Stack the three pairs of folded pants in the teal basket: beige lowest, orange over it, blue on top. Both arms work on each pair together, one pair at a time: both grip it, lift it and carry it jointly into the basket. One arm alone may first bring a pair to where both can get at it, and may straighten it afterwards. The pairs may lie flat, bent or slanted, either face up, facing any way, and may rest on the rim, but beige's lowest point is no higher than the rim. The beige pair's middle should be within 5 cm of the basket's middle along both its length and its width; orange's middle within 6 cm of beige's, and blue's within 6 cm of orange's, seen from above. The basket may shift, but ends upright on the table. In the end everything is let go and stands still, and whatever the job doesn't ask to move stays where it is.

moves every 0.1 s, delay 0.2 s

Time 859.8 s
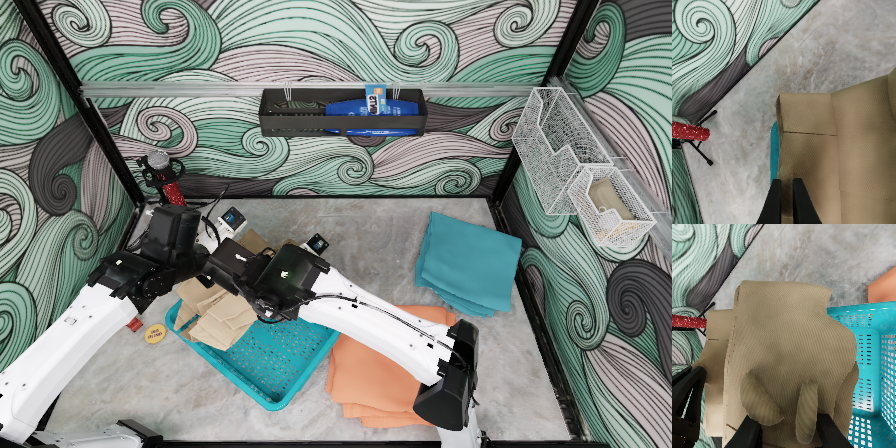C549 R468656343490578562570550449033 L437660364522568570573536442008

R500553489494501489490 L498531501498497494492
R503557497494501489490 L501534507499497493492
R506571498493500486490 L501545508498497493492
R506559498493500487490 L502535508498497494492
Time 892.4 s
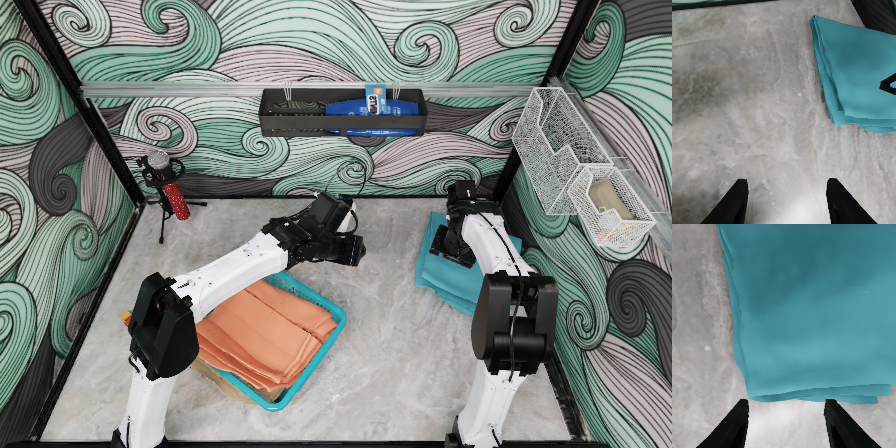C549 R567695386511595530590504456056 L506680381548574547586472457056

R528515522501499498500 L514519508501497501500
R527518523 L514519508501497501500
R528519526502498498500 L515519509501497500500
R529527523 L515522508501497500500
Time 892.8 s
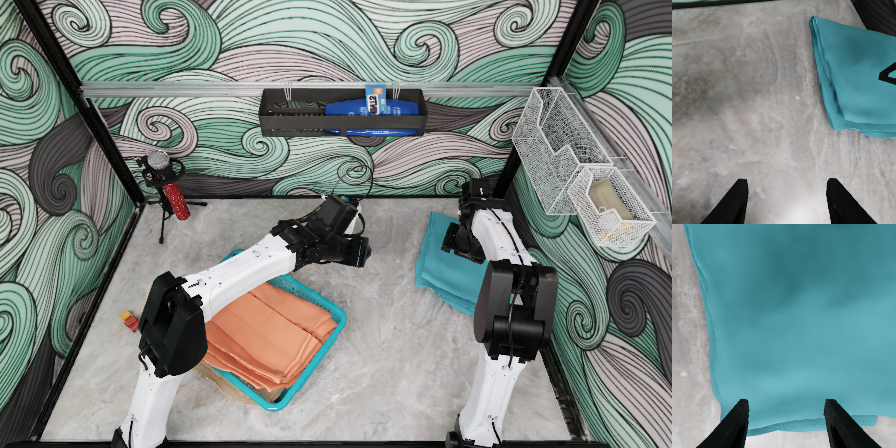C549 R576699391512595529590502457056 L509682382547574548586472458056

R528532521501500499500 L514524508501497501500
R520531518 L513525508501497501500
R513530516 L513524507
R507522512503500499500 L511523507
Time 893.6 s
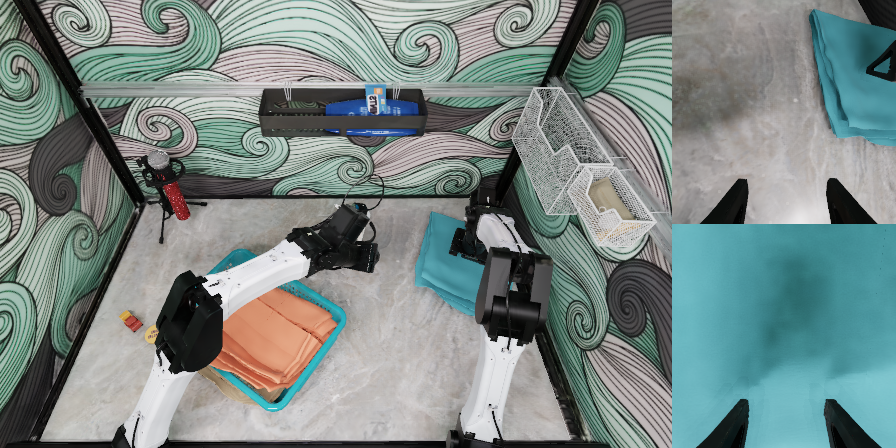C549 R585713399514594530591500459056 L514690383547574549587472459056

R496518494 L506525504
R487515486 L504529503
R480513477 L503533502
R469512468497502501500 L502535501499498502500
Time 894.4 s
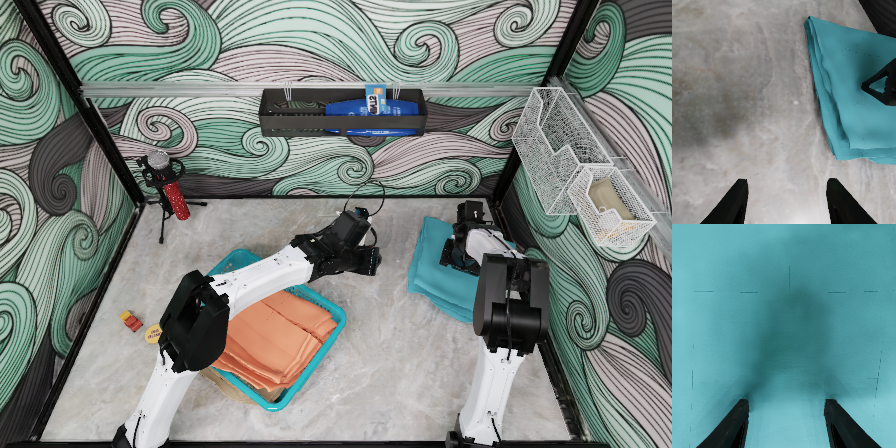C549 R577715393516592535592499460056 L516694384548572550586471458056

R470511464495503502500 L501530501499498502500
R468510462495503502500 L501530500499498503500
R467510461495503502500 L501527500499498503500
R471510463495503502500 L501524501499498503500
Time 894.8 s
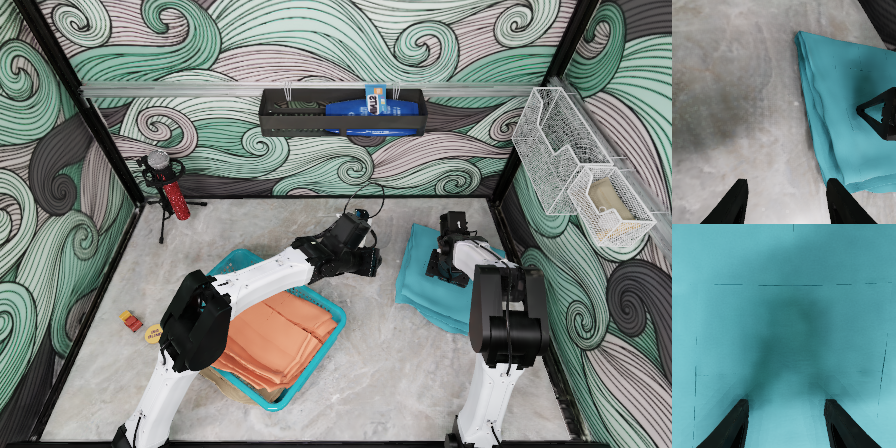C549 R568715385516592535592500460056 L516695384549571550586471458056

R470510463495503502500 L501523500498498502500
R470510462495504502500 L500524500498498503500
R474509464495504502500 L500522500498498503500
R474509464495504502500 L499515499
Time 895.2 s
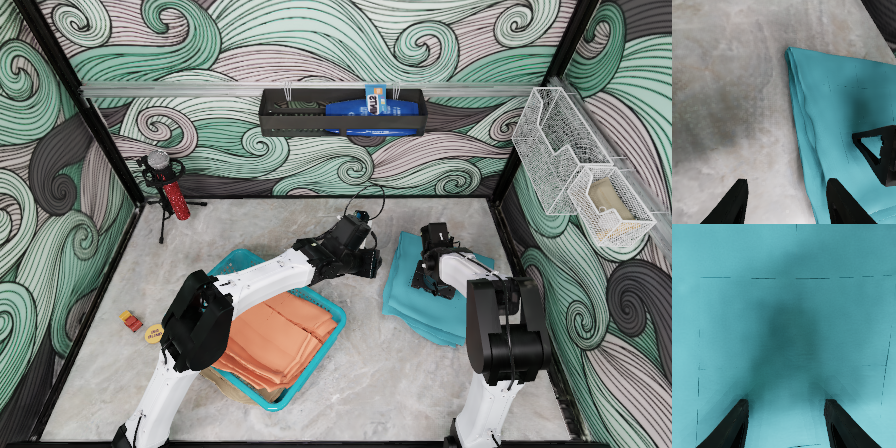C549 R557716377515592536592500461056 L516697384548572551586471458056

R476509465495504502500 L499505500
R480508467495504501500 L500497501
R483507471495504501500 L500495502
R496493477495505502500 L500495501
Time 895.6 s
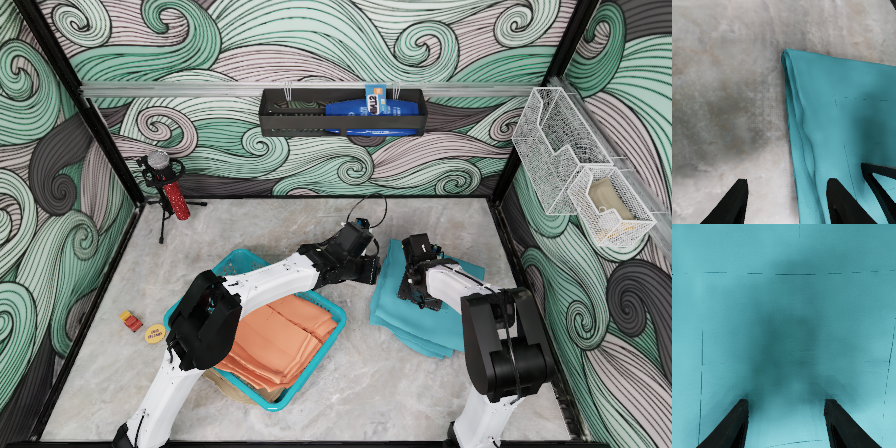C549 R548716369514592536592501461056 L516703384545574550588473460056

R507479481495505502500 L500496501
R512470485496504503500 L500496501
R516468490498503504500 L500496501
R518471495501503505500 L500496501
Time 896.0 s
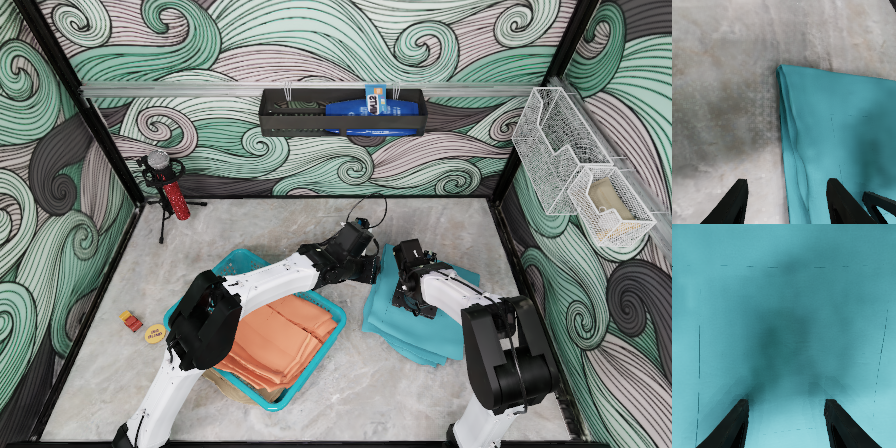C549 R545713363514594532592500461056 L516703384545574550588473460056

R517477495500502504500 L500496501
R513482495500500504500 L500496501
R509484497500500504500 L500496501
R508485500501500504500 L500496501
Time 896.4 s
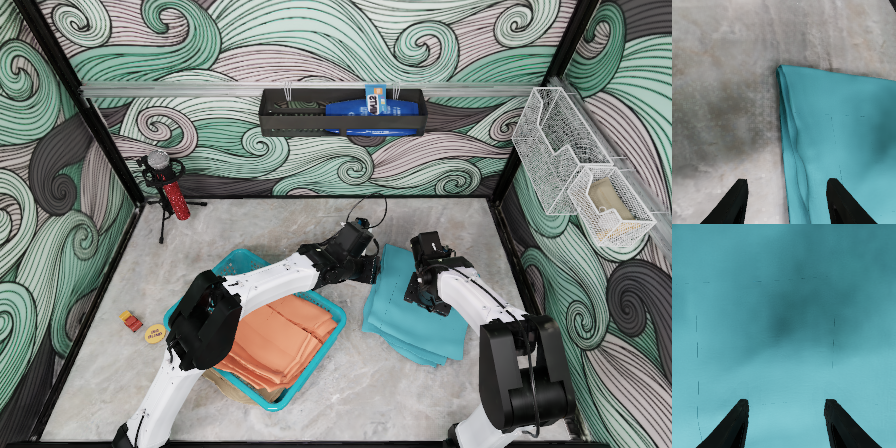C549 R551706361512594532591503458056 L516703384545574550588473460056

R507485501502500503500 L501496500
R507485502503500503500 L501496500
R506485502503500503500 L501496500
R507485502503501503500 L500496501
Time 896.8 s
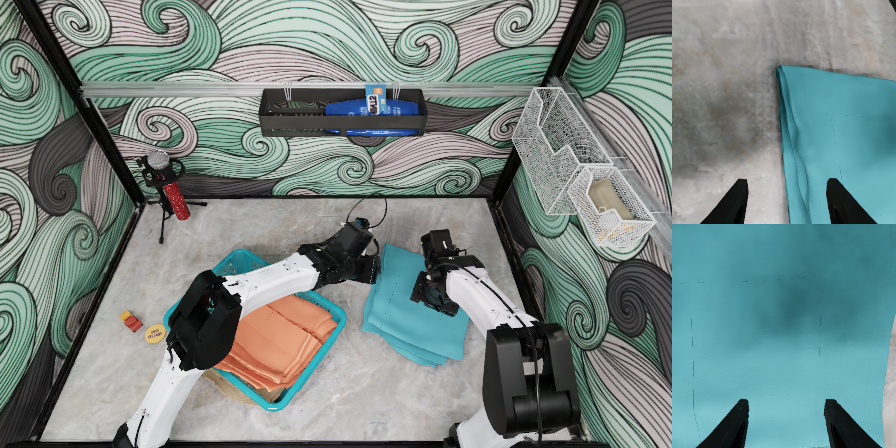C549 R553704360509595531591505458056 L516703384545574550588473460056

R505487503502501502500 L501496500
R503488503 L501496500
R502489504 L501497500
R502491504 L500498500
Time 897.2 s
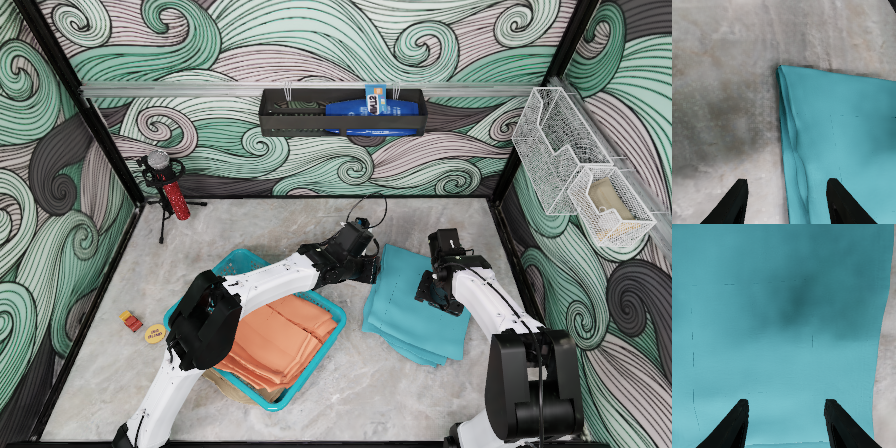C549 R555702360508595531591506458056 L516703384545574550588473460056

R502491504503501501500
R502491504503501501500
R502492504503501501500
R501494503
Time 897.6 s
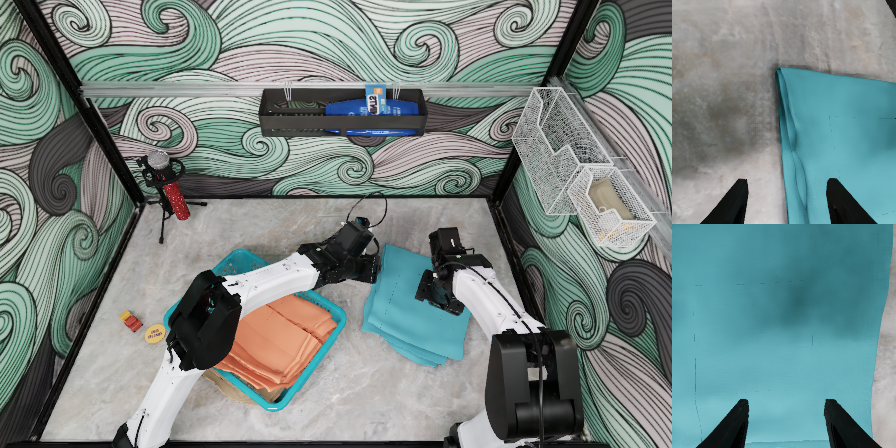C549 R555701360507595531591507458056 L516702384545573550588473460056

R500497501
hold
hold
hold
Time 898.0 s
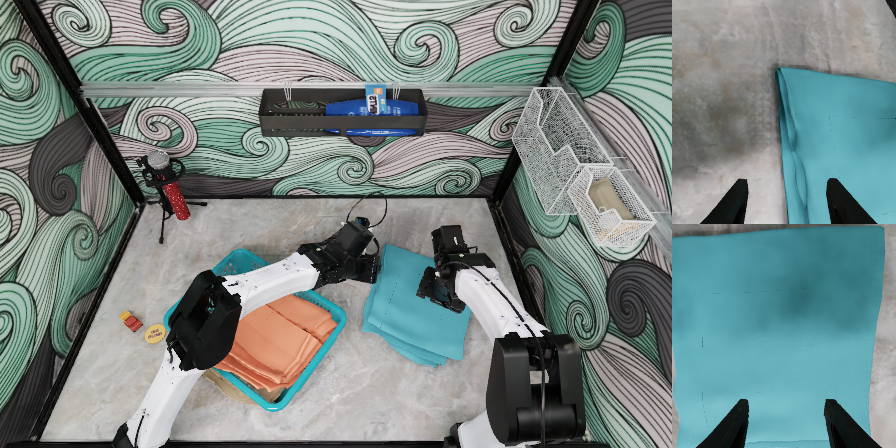C549 R555699361507594533590508458056 L516702384545573550588473460056

R507502500500500501500 L504501500500500499500
R514504500 L508504500500500498500
R526508501500500503500 L517509500501499497500
R534512501501499503500 L524516500501499497500
R528513501501497503500 L525521499
R527520500500496502500 L523535499499499499500
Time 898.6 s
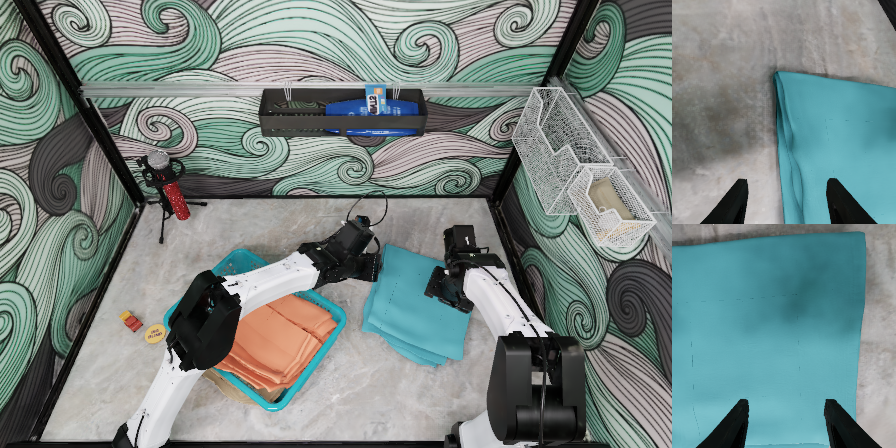C549 R562699361506594534589510456056 L518700385547572551587471461056

R523524501500495502500 L518543500
R522528501499495502500 L515543502
R516526500498496502500 L512534502499499501500
R507527500499495502500 L508530501
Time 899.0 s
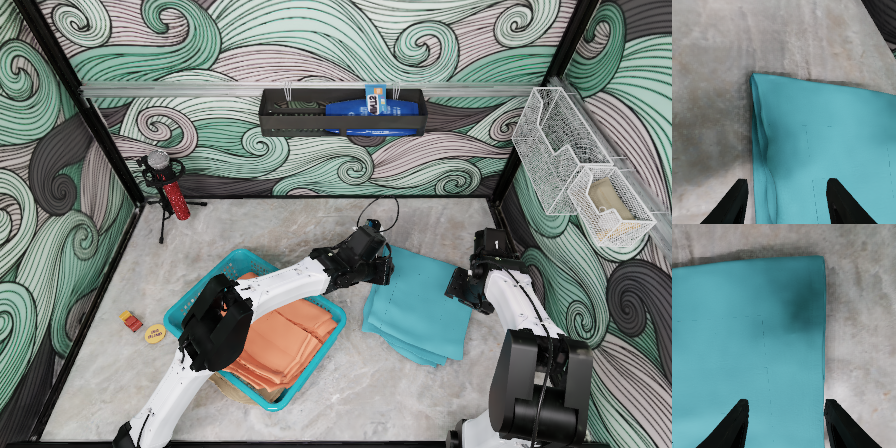C549 R572701361505593536588513455056 L525704384549570551586469460056

R501527501499496502500 L506528501500499500500
R499529500499497502500 L504529502
R501528499 L503534500
R501525499 L501537499
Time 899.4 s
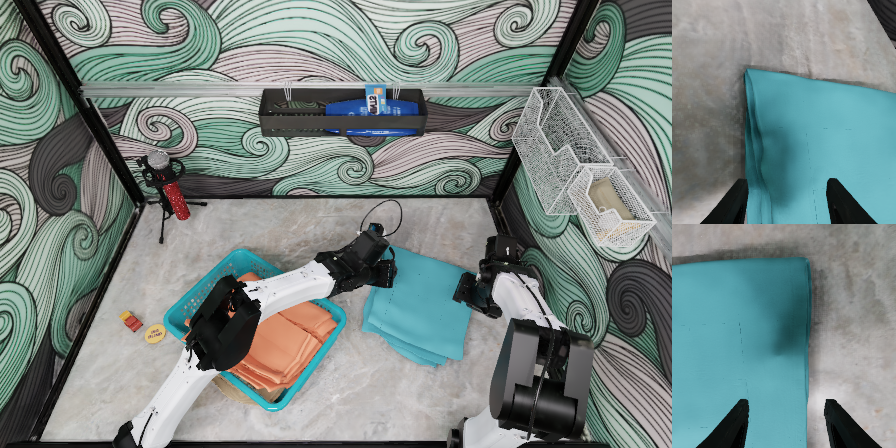C549 R576706361503593536589514457056 L527707384550569552586467460056

R501522499 L500539497498499503500
R500522499 L499540497498499503500
R500523498 L498541496498499503500
R500523497 L499540496498499504500
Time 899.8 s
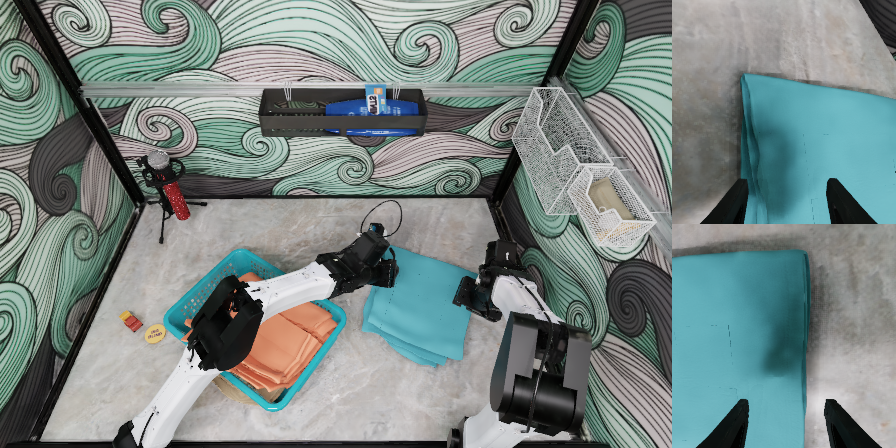C549 R577710361503593537589514458056 L528707385551568553585466460056

R499520497 L499538496498500504500
R499517497 L499535496498500504500
R498515497 L498533496498500504500
R498515496497499502500 L498532496498500504500
